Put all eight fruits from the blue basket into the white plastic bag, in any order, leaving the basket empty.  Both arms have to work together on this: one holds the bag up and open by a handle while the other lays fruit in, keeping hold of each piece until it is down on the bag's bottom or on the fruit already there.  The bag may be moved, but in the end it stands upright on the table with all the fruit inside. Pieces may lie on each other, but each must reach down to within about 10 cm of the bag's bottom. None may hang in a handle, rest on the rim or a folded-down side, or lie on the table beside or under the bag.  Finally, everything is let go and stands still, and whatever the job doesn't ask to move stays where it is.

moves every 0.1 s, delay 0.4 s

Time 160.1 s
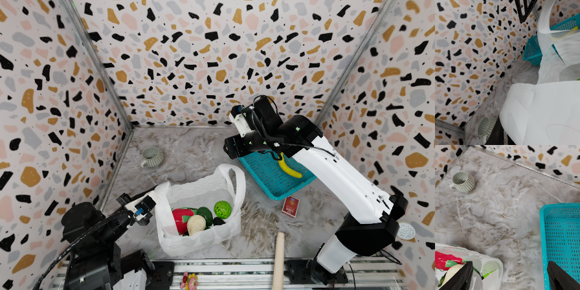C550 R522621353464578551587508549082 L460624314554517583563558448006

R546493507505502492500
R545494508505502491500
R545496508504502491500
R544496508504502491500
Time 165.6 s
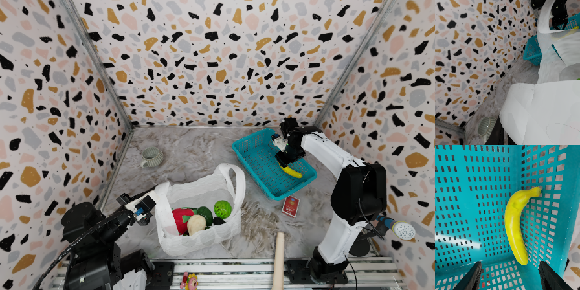C550 R587673371519596522586473542044 L460624315553517583563558448006

R505521512
R504520510
R505523507
R506524504
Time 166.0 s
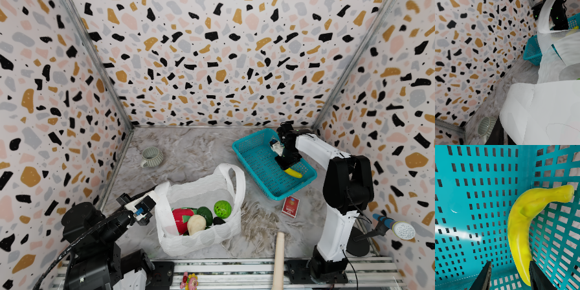C550 R589684373521597514586475544042 L460624315553517583563558448006

R506524502
R506524500497500499500
R505523500497500499500
R504522500
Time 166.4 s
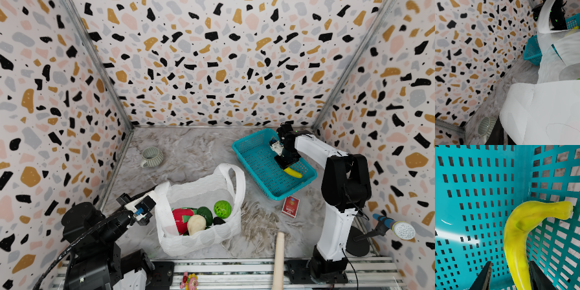C550 R590687376520596516586474544042 L460624315553517583563558448006

R505522499
R505522498
R505520497
R504517498
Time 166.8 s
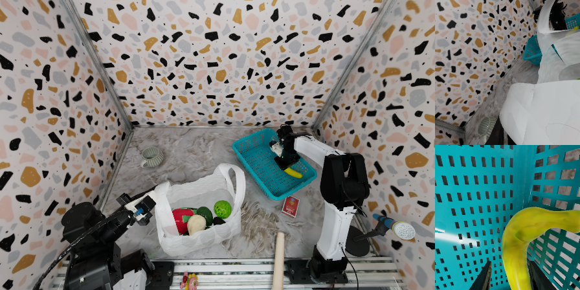C550 R591691377521597516586474545042 L460624315553517583563558448006

R503515498
R503514497
R503513497
R503514497
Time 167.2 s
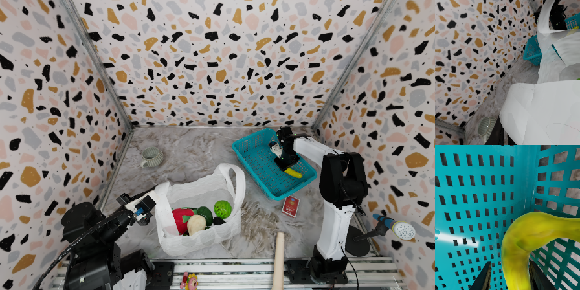C550 R591693377521597516586474545042 L460624315553517583563558448006

R503512496
R502509496
R501504497
hold
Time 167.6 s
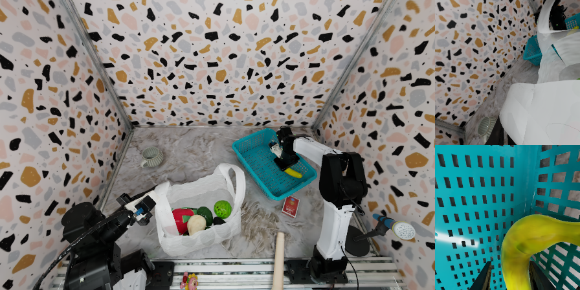C550 R591694377521597516586474545042 L460624315553517583563558448006

hold
hold
R501498501
hold
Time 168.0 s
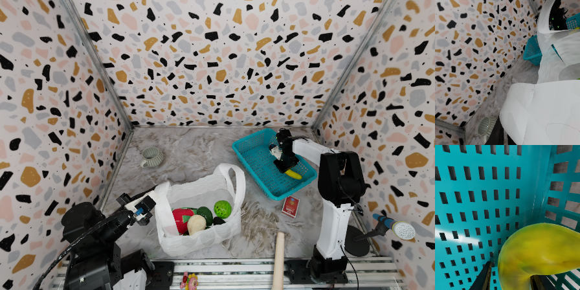C550 R592697376521597513586475545042 L460624315553517583563558448006

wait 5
R500500501500500500492
R499501501500500500492
R499501501500500500484
R499501501500500500484
R490488499501499502484
R480475498501498504485
R463462497503495508492
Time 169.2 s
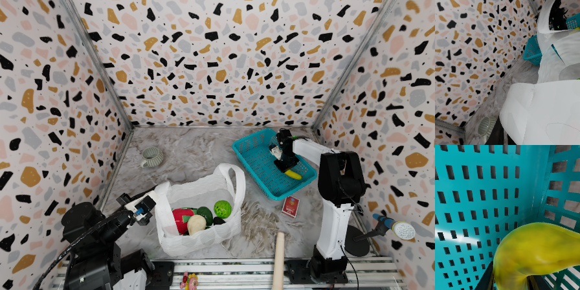C550 R592697376521597513586475545030 L460624315553517583563558448006

R449449498506493512492
R438442498508492516492
R435441497509492518490
R435446496508492519490
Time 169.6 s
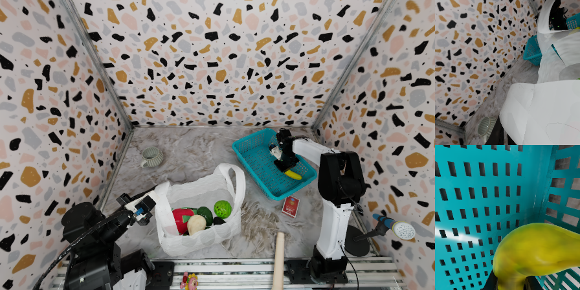C550 R590695375520597512585476547024 L460624315553517583563558448006

R435450494507492519490
R435450494507492519490
R434447495507492519490
R434444494508492520490
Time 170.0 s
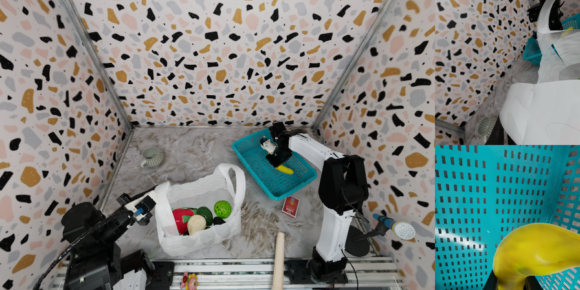C550 R572680375506597522582483554024 L460624315553517583563558448006

R435443494509491521490
R436442491508491521490
R435441491509490521490
R434440490509490521490
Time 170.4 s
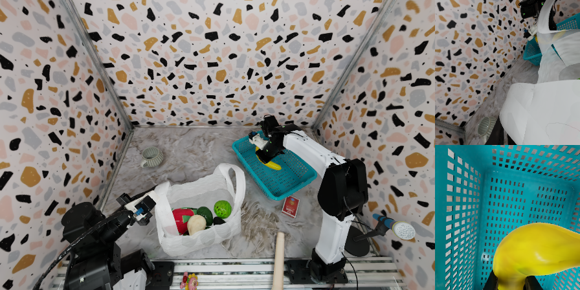C550 R554669375490596527578491561024 L460624315553517583563558448006

R434440488509490522490
R434439487509489522490
R434438487510489523490
R433438487511489523490
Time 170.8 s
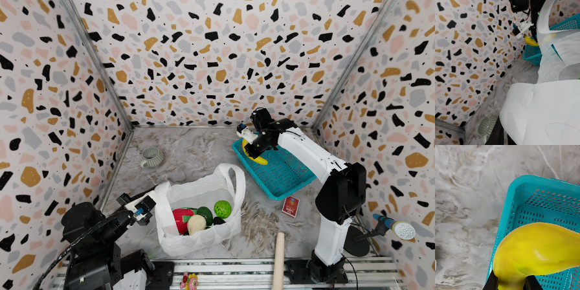C550 R536657374473591532573498569024 L460624315553517583563558448006

R433440485511488523490
R438445485510489521490
R443450486509490519490
R448456487508491518490
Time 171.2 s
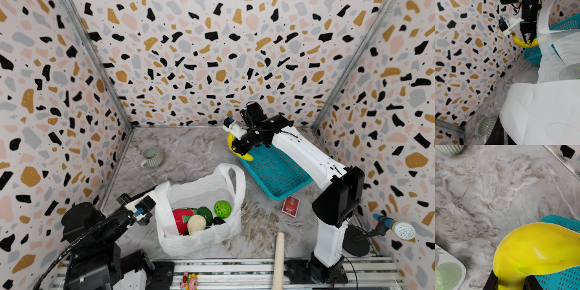C550 R518645370456583534565503576024 L460624315553517583563558448006

R450462485508491516490
R450466482507490515490
R450466480508490515490
R451465477508489514490
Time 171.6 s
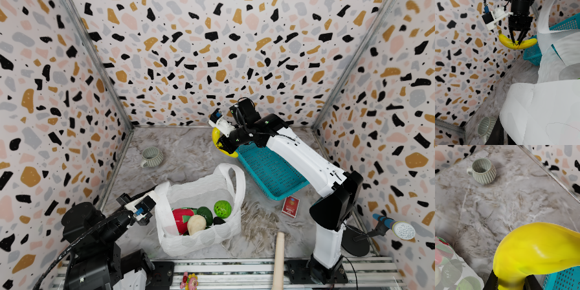C550 R503632365442573535556505583024 L460624315553517583563558448006

R453466474508489514490
R454466473508489513490
R456469469509489512490
R458470466509489511490
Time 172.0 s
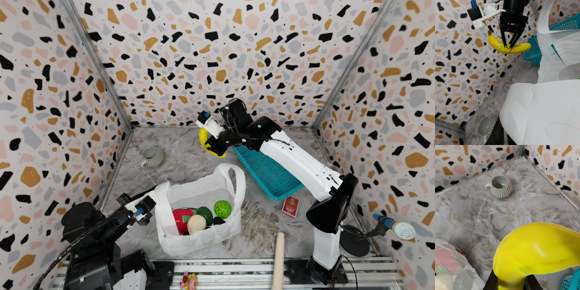C550 R491628358434567533548504588024 L460624315553517583563558448006

R461472465509489510490
R467475463509488507490
R472478460510487506490
R475479459510486504490
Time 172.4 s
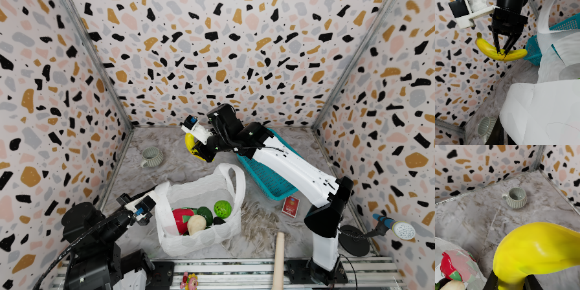C550 R480624348427563529538502592024 L460624315553517583563558448006

R484482456510484501490
R492484454510483498490
R499484460509485498490
R509487460508484495490
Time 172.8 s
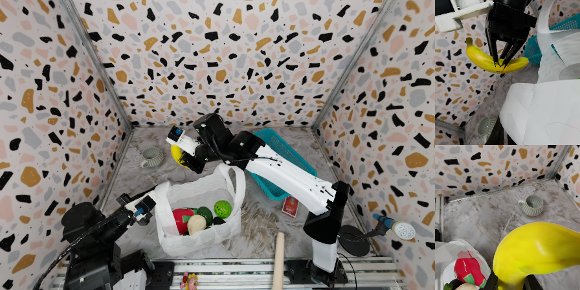C550 R471624336425562522527497596024 L460624315553517583563558448006

R518488459507482493490
R517485467506485495490
R521491468504484493490
R524498467503482491490
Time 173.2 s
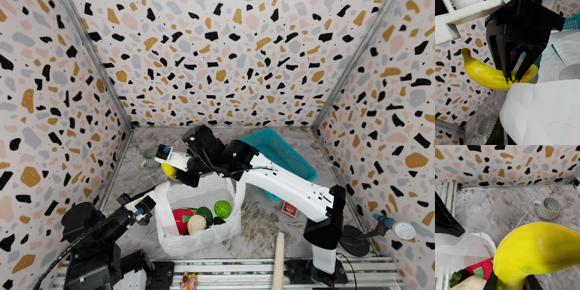C550 R469627325427567515511490599024 L460624315553517583563558448006

R527506466502480488490
R528510467502478487490
R521503473501483492490
R518510478501484491490
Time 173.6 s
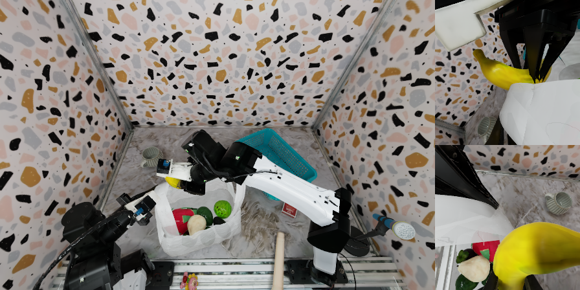C550 R475631318436576508496486599024 L460624315553517583563558448006

R516519481500485489490
R514521483500487489490
R512531487500490486490
R510540492500492484490
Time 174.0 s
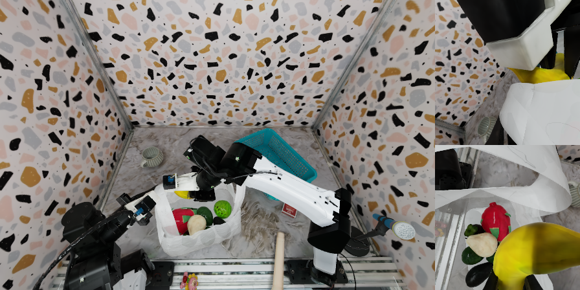C550 R483636313447585501480486597024 L460624315553517583563558448006

R509545495500494483490
R510548498501498481490
R511547500503502481490
R508541499504503483490
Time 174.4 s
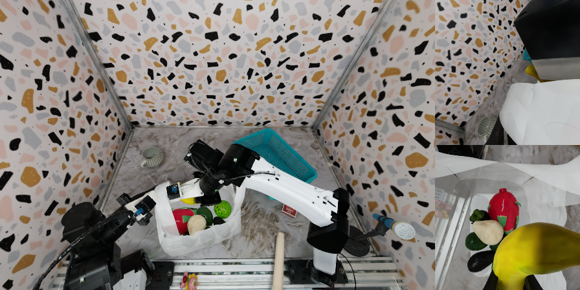C550 R487643311458591498469488594024 L460624315553517583563558448006

R511541499505508483490
R512539502507513484490
R513540503509517485490
R509540504510518487490
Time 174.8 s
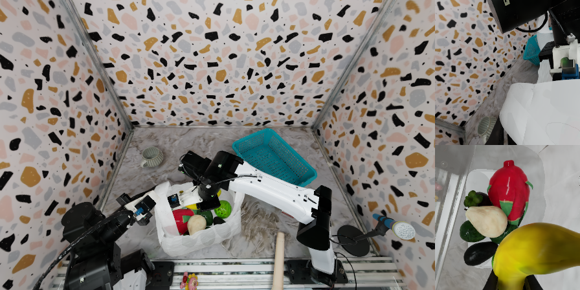C550 R490657312476597500467491594024 L460624315553517583563558448006

R505530503508514492490
R502525503507512495490
R502521503506510497490
R501521501505509498490
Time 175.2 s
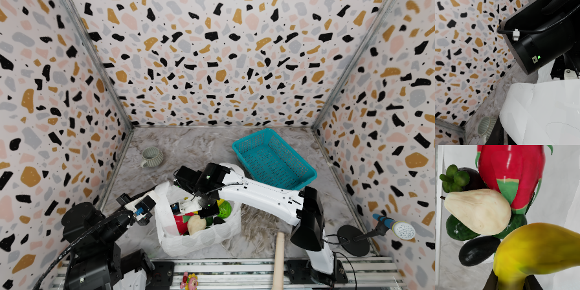C550 R494669313493599509476489596024 L460624315553517583563558448006

R501521499504507498490
R499516498503505498490
R498513498502504499490
R498512497501503499490
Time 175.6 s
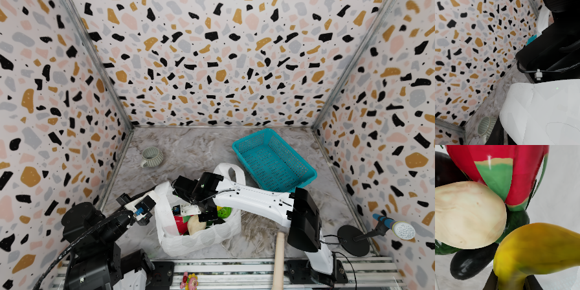C550 R496676314499599517485483597024 L460624315553517583563558448006

R499513496
R500515496500502499490
R501516495
R500514495
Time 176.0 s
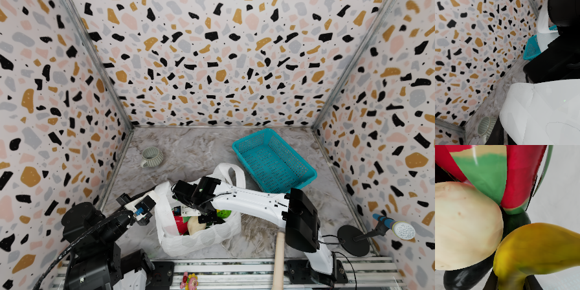C550 R496679315501598520488481597024 L460624315553517583563558448006

R499510495
R499508495
R500507494
R501507494
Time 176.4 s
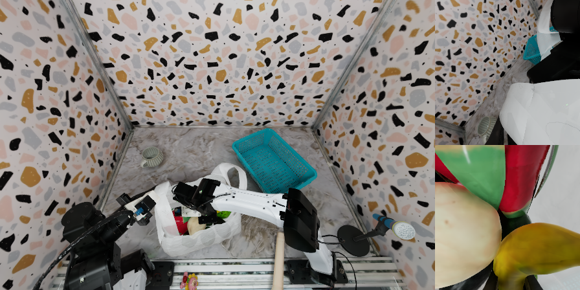C550 R496682316501598520489480597024 L460624315553517583563558448006

R501507494
R501507494
R501506494
R501506495
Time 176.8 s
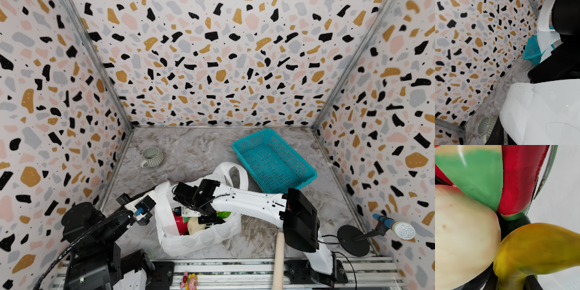C550 R496682316501598521489479597024 L460624315553517583563558448006

R501505496
R501505496
R502504496
R502504497
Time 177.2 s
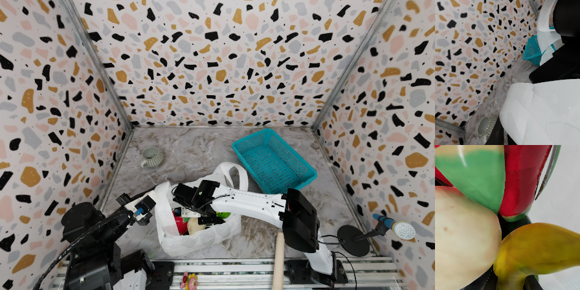C550 R496683315501598521490479597024 L460624315553517583563558448006

R502504497
R502503497
R502503497
R502503498
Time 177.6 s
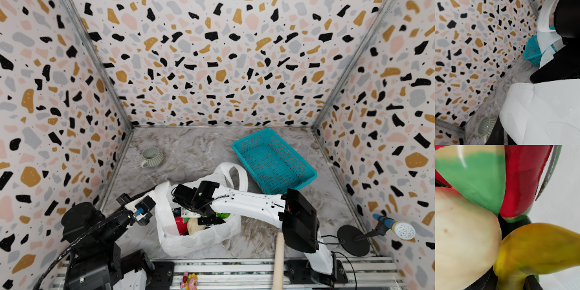C550 R496683315501598522490479597024 L460624315553517583563558448006

R501503498
R501503498
R501503498
R501503498
R501502499
R502502499
R502502499
R502502499
R502502499
R502502499
R502506499
R502509499
R502511499
R502514499
R502517499
R503519499
R504520498
R504520498499501497490
R504519498499501497490
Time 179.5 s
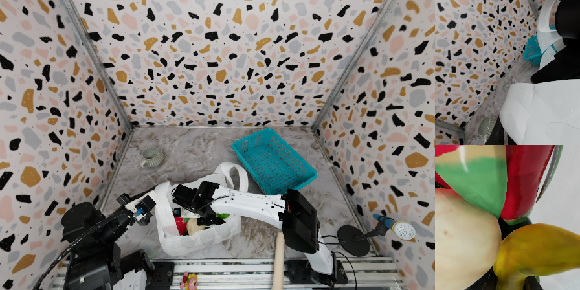C550 R495683315500598522490478597024 L460624314554517583562558448006

R504519498498501496490
R504519498498501496490
R504519498498501497490
R504519498498501497490
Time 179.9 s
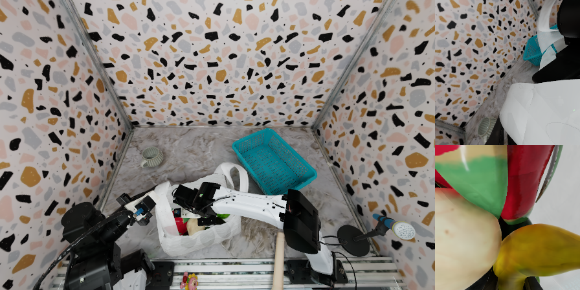C550 R495683315499597523490477597024 L460624314554517583562558448006

R504519498498501496490
R504519498497501496490
R504519498497501496490
R504519498497501497490
R504519498497501497490
R504519498497501497490
R504519498497501497490
R502510499498500498520
R500501501500500500520
R499486500499500501513
R494464503501500506500
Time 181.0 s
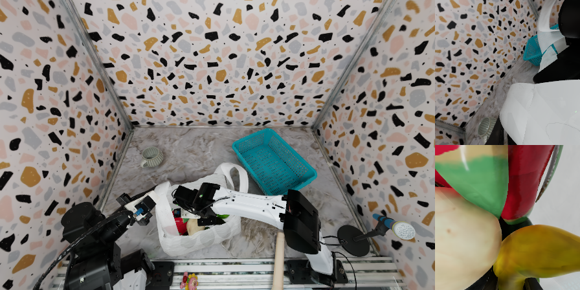C550 R495683315499597524490476597024 L460624314554517583562558448006

R489441507500499512500
R485422511499498518500
R486428513501498517500
R487418515501498522500
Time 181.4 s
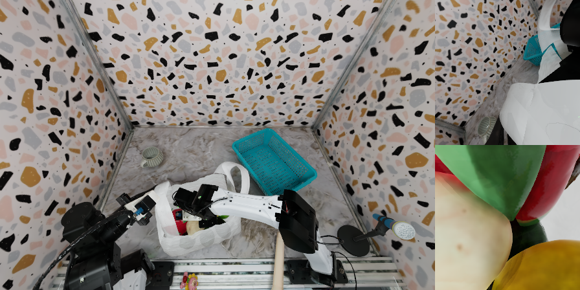C550 R497686313504598519489481598042 L460624315553517583563558448006

R492431514503499519500
R489419514502498523500
R490429514504498521500
R487416511506498525500
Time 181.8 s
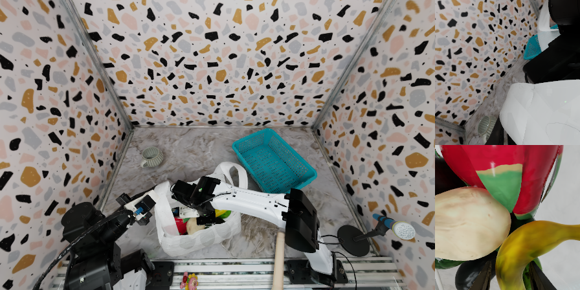C550 R494676313496599512489488599042 L460624315553517583563557448006

R492428509507499521500
R490415507507499526500
R492426508508500523500
R493415504510501527500
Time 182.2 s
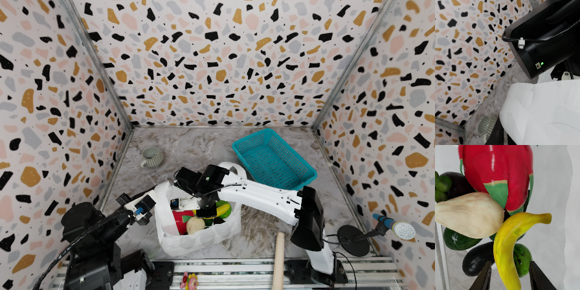C550 R493666313486599507488492599042 L460624315553517583563557448006

R495426506511502523500
R494414502512502527500
R494428505511503523500
R494422501512504526500
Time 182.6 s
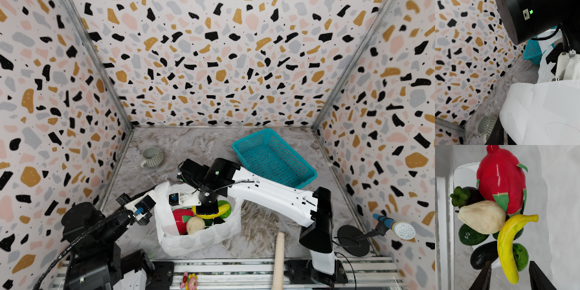C550 R491655311475597506488491599042 L460624315553517583563558448006

R495414497514505529500
R495422499513505527500
R498421501514506527500
R499425505514508526500
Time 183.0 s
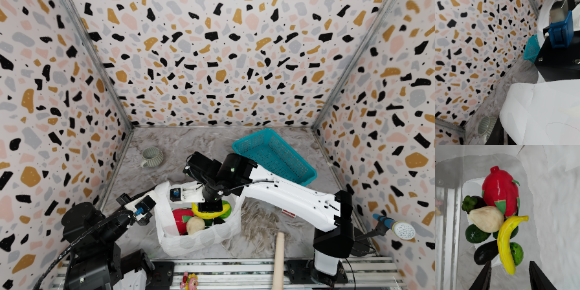C550 R491644310464593509489486598042 L460624315553517583563558448006

R499437508513508522500
R498444510511507519500
R498450513510506517500
R498453513509506516500
